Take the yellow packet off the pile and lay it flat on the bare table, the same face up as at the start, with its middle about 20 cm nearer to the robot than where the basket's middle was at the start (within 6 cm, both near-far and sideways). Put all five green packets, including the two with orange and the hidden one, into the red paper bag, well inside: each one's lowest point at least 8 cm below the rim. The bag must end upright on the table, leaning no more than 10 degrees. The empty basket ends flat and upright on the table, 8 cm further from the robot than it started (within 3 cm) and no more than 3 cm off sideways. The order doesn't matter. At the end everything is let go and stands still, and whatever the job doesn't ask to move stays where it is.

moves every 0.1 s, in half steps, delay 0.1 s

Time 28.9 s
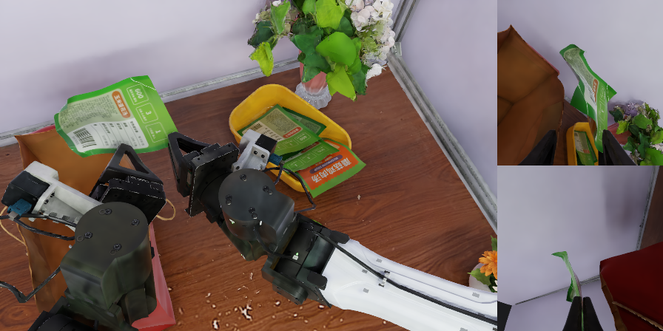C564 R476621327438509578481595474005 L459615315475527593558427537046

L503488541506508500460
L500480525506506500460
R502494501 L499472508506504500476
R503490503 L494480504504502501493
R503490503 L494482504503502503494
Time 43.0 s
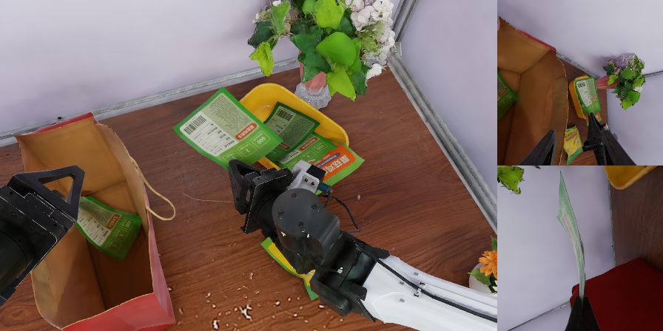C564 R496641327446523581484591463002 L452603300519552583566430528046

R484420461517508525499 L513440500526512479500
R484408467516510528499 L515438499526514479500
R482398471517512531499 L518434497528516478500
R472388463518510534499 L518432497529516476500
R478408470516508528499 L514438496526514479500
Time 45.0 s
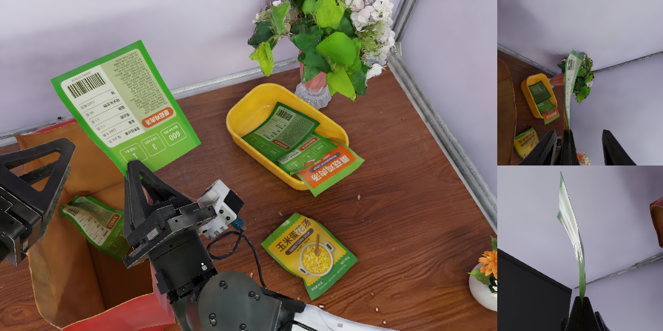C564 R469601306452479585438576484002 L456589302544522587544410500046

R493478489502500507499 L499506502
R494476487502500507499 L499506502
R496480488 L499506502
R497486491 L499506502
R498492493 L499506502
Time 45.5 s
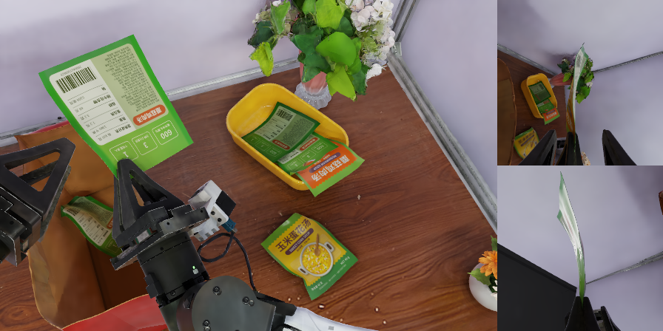C564 R468598305454476585434574485002 L456589302544522587544410500046

R500494494 L499506502
R500494494 L499506502
R500494494 L499504502
R500492494 L499504502
R501494496 L499504502
R501494498 L499504502
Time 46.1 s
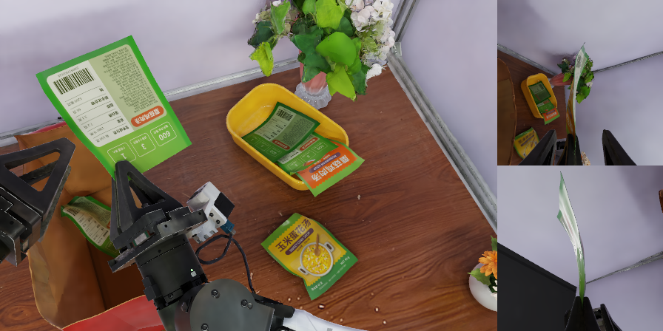C564 R467598304454476585435574485002 L456589302544522587544410500046

R503496499 L499504502
R503496499 L499504502
L499504502
L499504502
L499504502
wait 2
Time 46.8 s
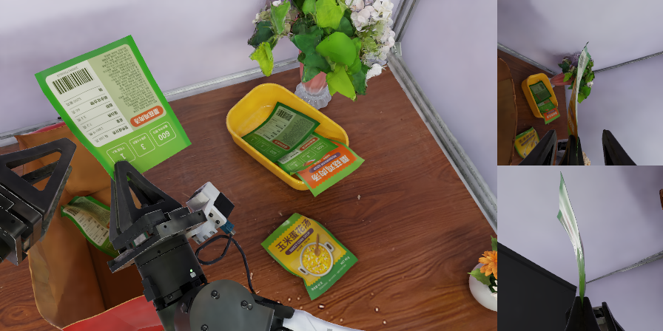C564 R467597304454476585435574486002 L456590302544523587544410501046

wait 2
L506502515
L510506528502502501500
L517510550
L521502564507504498500
L524488561511504497500
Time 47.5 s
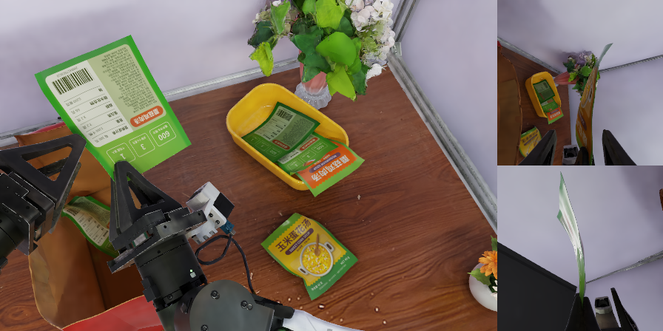C564 R467597304454476585435574486002 L457596307545527585544410505046

L521476551515504499500
L515466530515502499460
L509464516515500501460
R503492499 L502474507509498499475
R503492499 L498490506504498499494
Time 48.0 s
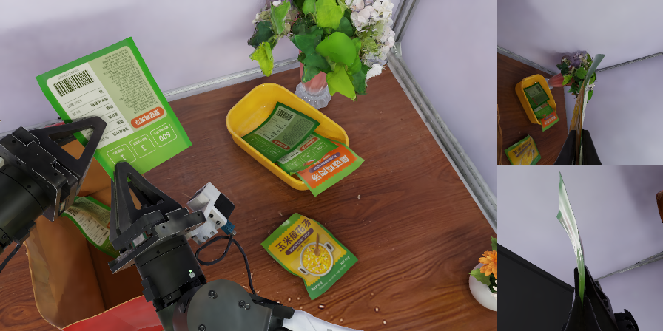C564 R467598304454477586436576486002 L461595315548523585543410500007

R503492499500498506499 L498490506504498499495
R503492499500498506499 L500490506504498499495
R503492499500498506499 L498490506504498499496
R503492499500498506525 L498490506
R503492499500498506525 L498490506
R500498500501500503517 L499490504
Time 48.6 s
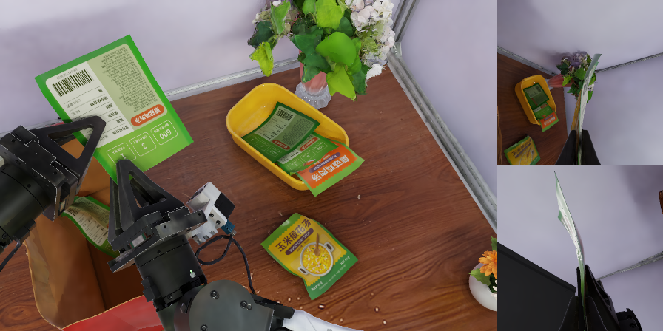C564 R468597304454475585434573486017 L461595315547523585543410500005

R496510501500500494500 L503488497
R493512502501500492500 L502488494
R493512502501500492500 L502490494
R507520479501500492500 L502492494
R520528454501500492500 L504492495
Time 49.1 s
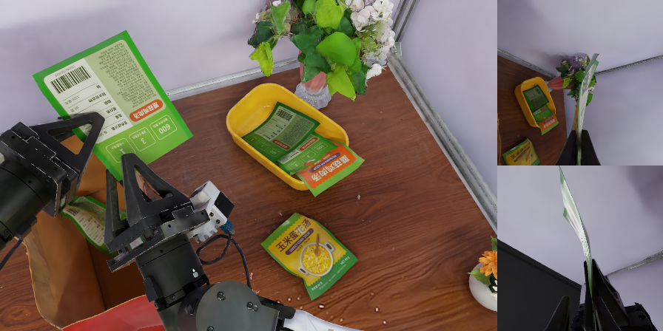C564 R468596304455473585431571486026 L460595316546522586543410500005

R542546449497502484514 L494494485497500509496
R559552461492504480514 L483496475492500516496
R558544485491508482508 L483498475490500518496
R555550512490510473500 L470510463483498526496
R547568528488510460500 L459520453474496534496
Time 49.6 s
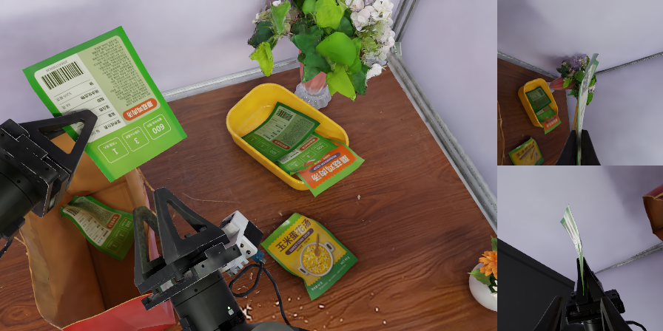C564 R476601295451477584437575483039 L460591315546523586547412499005

R549594542485510444500 L451532446468494540496
R553600551484508440500 L449544443465494543496
R534584539487506451500 L465558459466496533496
R530588535485502451500 L470584465460498531496
R532596536484500448500 L472596470458498530496
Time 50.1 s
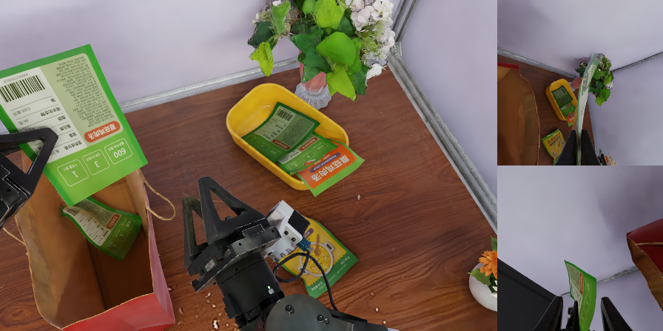C564 R487608302452493587453586481039 L452588306535540585565425508005

R530590531484500453500 L474586477462498525496
R541590537484502454500 L477588475464498526496
R543592535481502456500 L480590477463498528496
R540588532482502458500 L484584478466500525496
R547590537478502459500 L487598481462500525496
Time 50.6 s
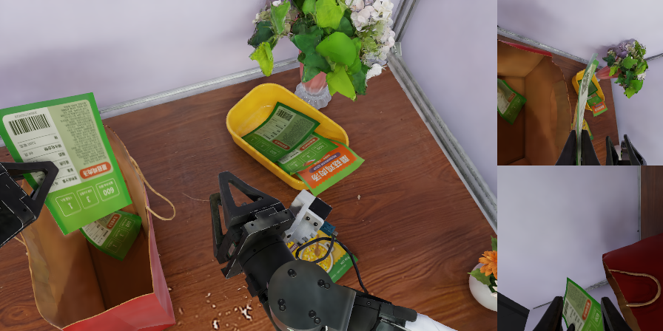C564 R494618308452510587473593474039 L448600302526559577576439521005

R549592535475502460500 L495608484460502525496
R548586533478502465500 L499604485463502522496
R551586532475504466500 L499614483461500523496
R551590532473504466500 L497624482458500524496
R549584529475506468500 L497616482459500522496
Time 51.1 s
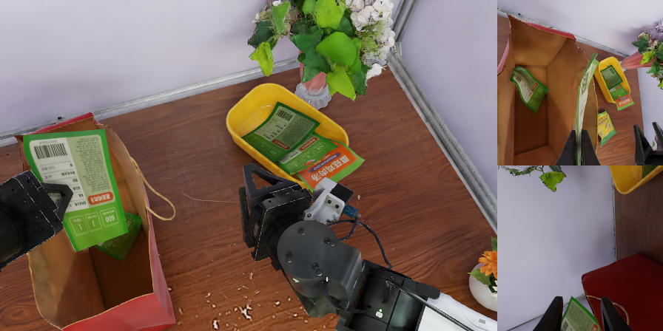C564 R501627314454526585487593465039 L447611301518572567583452529005

R553582530474506470500 L496620482456500523496
R553582532474506470500 L492622479456500523496
R551576532475506473500 L493616477459500522496
R550578533477506469500 L494620473457500522496
R549582535476504465500 L495620471457500522496
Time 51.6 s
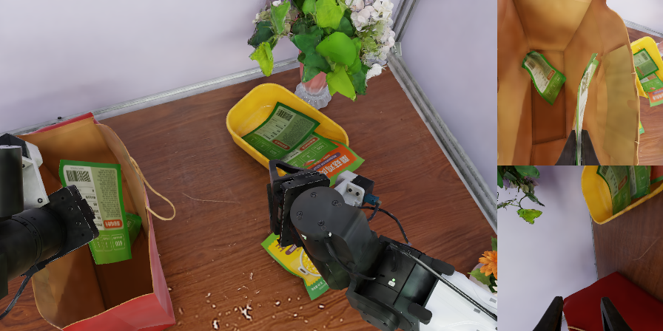C564 R512639321462544581499588452039 L448630301508585552589470536005

R546578534478504463500 L496612469458502520496
R549580537477502461500 L495610465458502518496
R551582538478500459500 L494606462459502516496
R547576535481500462500 L494592462462502513496
R538576532484500465500 L494588460463502509496
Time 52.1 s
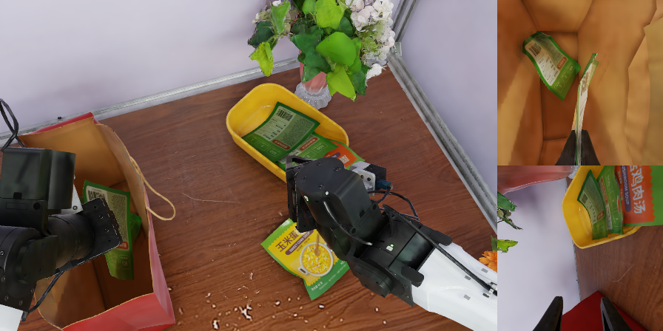C564 R521649328472559576511581442039 L448645300500593537591485538005

R527572526487500470500 L495584458464502507496
R523564527489500475500 L496580454465504505496
R523556527490502480500 L497574457466504506496
R520540521493502483500 L497560457469502504496
R513536519496502486500 L497556457472502503496
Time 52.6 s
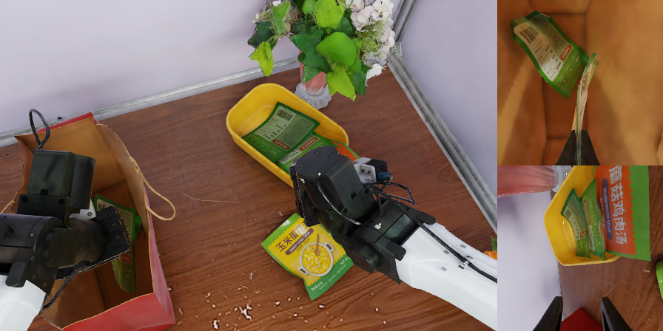C564 R525658332478566572520575437039 L447654299499596528592490538005

R509532518497502489500 L497552457472502503496
R506534519499504491500 L499554458472502503496
R508534521499504491500 L499554458472502503496
R508536521499504491500 L500554456470502503496
R510538520499504491500 L498554455470502503496
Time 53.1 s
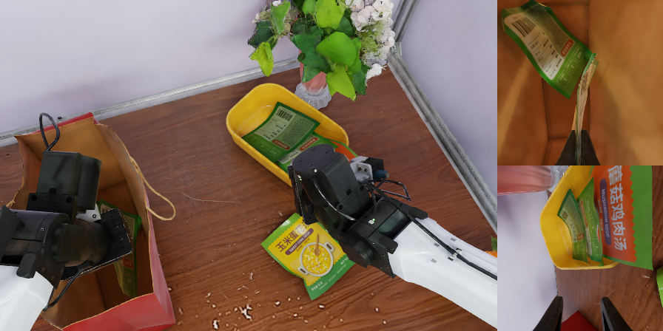C564 R524662334479567571522574437039 L447658298498597524592492538005

R509532516499504491500 L498548455472502501496
R511528512499504491500 L500542456474502502496
R511528510497504491500 L499536458477500501496
R514528509497504491500 L499534458478500501496
R514528509497504491500 L499534458478500501496
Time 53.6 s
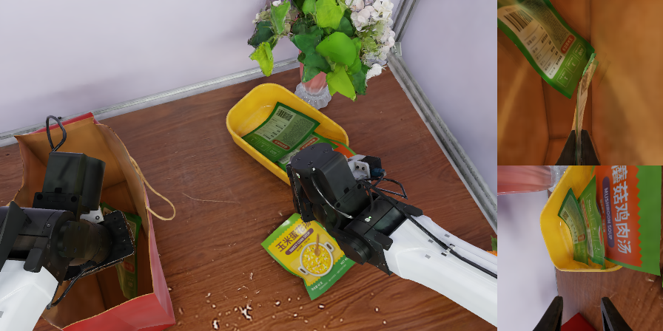C564 R524663335479567571522575437039 L447660298498598521592494537005

R514528509497504491500 L499534458478500501496
R513524506497504491500 L501524466480500502496
R511514504500504494500 L501516477487500502496
R509504503 L501510485491500501496
R508500503 L500502494
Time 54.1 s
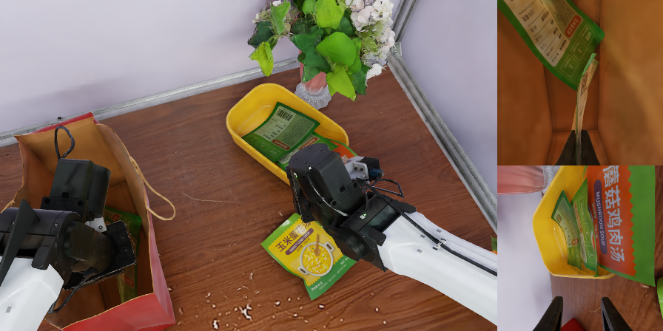C564 R525666336481569570524573436039 L447664293498599513593498538005

R506500502
R504502499
hold
hold
hold
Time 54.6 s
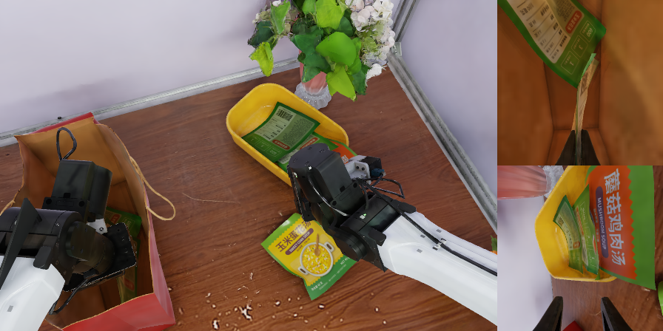C564 R526666336483568571524573436039 L447664293497599511593498538005

hold
hold
hold
hold
hold
R498504506498500499500 L499500502502500501522
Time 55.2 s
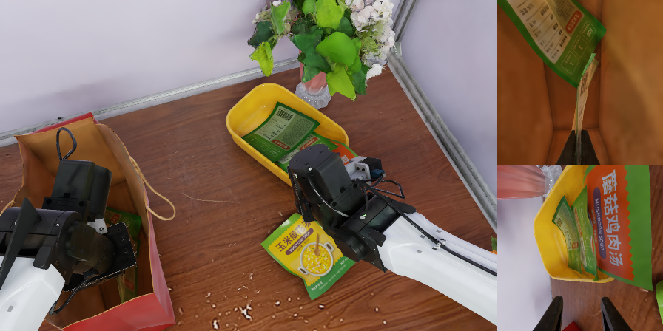C564 R526666336483568571524573436039 L447664293497599511593498538005

R499510510496502499500 L499500502502500501522
R497518516494502498500 L499472508511498499516
R497520522492504497500 L497444514521498501500
R494512523494504500500 L498416518530494499500
R493506521496504501500 L496388524540492501500
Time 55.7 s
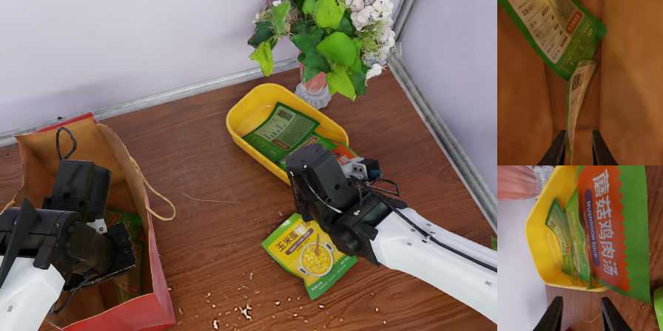C564 R526670338486571569525570434039 L447664293497599512593498538026

R495504515 L497378527544490500500
R497502509 L497374522549488499521
R498498506 L496380518547486499521
R496496505 L496400513540486499510
R496494505 L494398513543484497500
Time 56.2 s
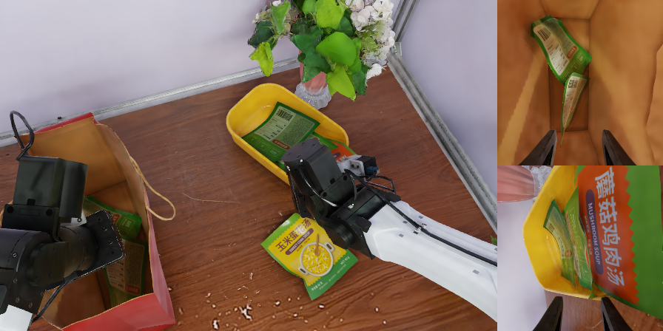C564 R526672339487571569525570433039 L447646296495594533590490542046

R496494505 L494392513546482496500
R497496503 L494404511541486497500
L495398509543484497500
R499506497 L493394508546482496500
R499506497 L496410507539484496500
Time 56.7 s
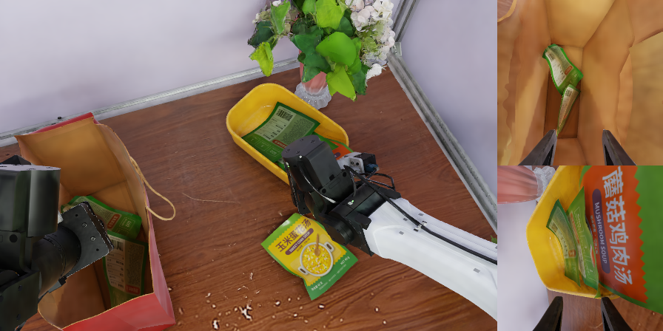C564 R526671340487571569524570433039 L446632296492586550586481546046

L494408506541484497500
L494412506539484498500
L494418506537486497500
L492424506532486498500
L492436504528490497500
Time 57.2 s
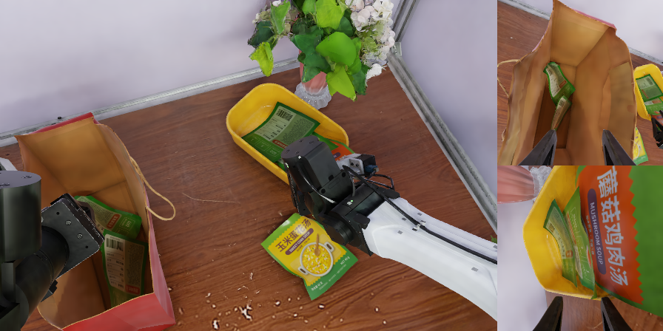C564 R526671340487572568524569432039 L445621297488577563582472550046

L494440504526492498500
L497440503526492498500
L497440503526494498500
L497440501526494498500
L496438501526494498500
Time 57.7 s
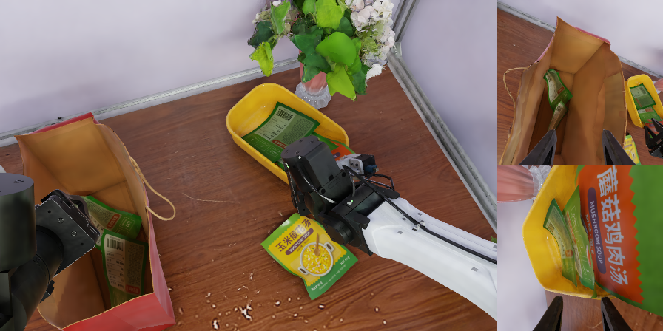C564 R525671340487572568524569432039 L445617297485572567580469551046

L496440501524494497500
L497444501522494497500
L497450501520496496500
L499452502520498498500
L497452501520498498500
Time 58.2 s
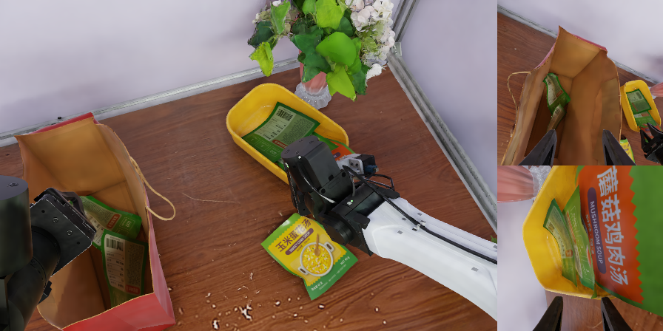C564 R525671340487572568524569432039 L444615297484570570579467552046

L497452501520498498500
L498454499518498497500
L500460500516498497500
L499472502511500499500
L501488503
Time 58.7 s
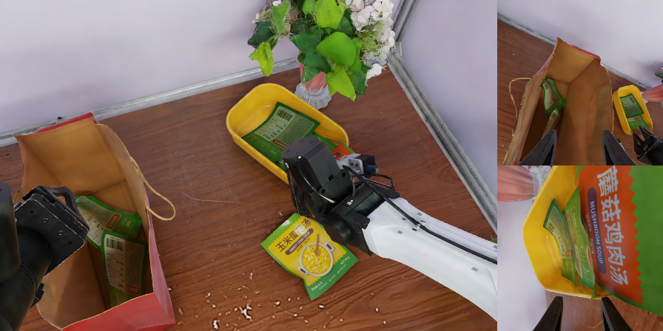C564 R525671340487572568524569432039 L444610297484566574578463550046

hold
L501504503
L500504500
L500504500
L500506500
L500504500
L500504500
L500504500
L500504500
L500504500
R499502502 L500504500
R499504504 L500504500
R498508506 L500504500
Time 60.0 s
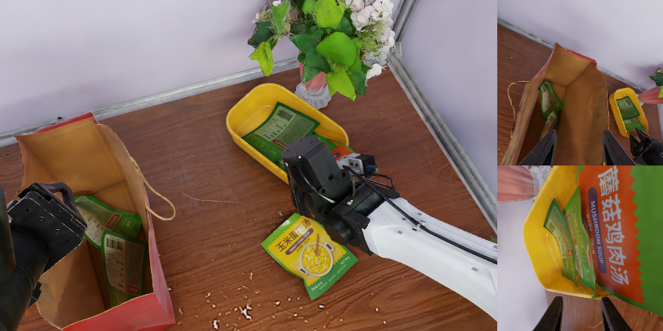C564 R525671340486572568524569432039 L444608297484563576578461549046

R499510508 L500504500
R499512508 L500504500
R499512508 L500504500
R500510506 L500504500
R498510506
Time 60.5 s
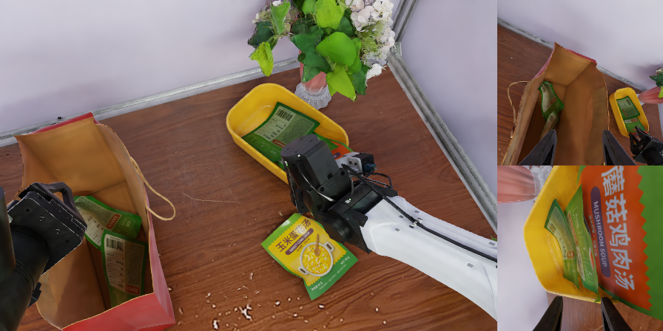C564 R525672341486571569523570432039 L444608297484563576578462549046

R498510506 L500504500
R497510508
R499510508
R499510508
R500510506
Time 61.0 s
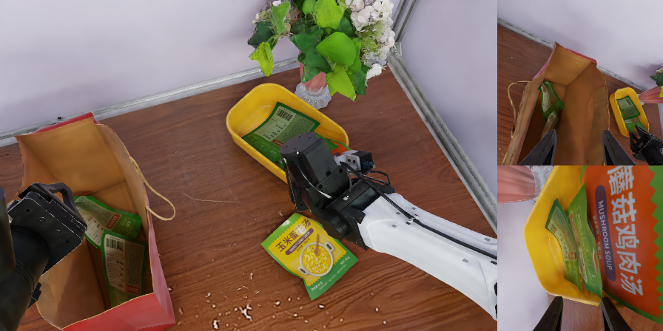C564 R525672343486571569523570432039 L444608297484563576578462549046

R498510506
R499510504
R499510502
R502510501
R500508500
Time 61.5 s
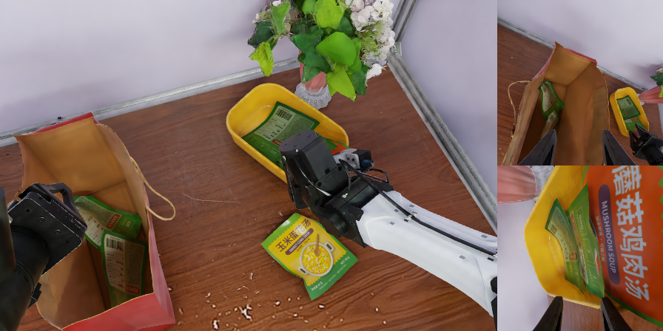C564 R525673343486571569523570432039 L444608297484564575578462549046

R500508500
R500508500
hold
hold
hold
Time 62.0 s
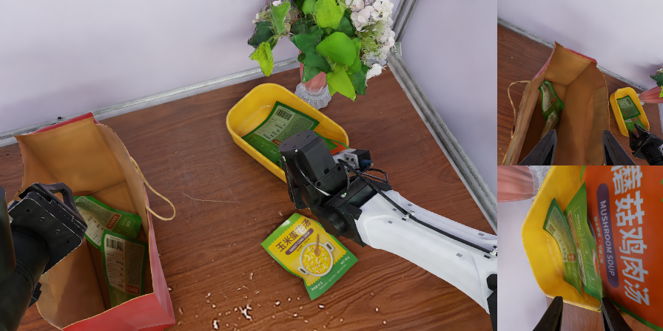C564 R525674344486572568524569432039 L444608297484564575578462549046

hold
R502500501
R501498504
R499494508
R497492509
R495490509502500501500
R495492509504500499500
R494490511508500501500
R492488516512500502500
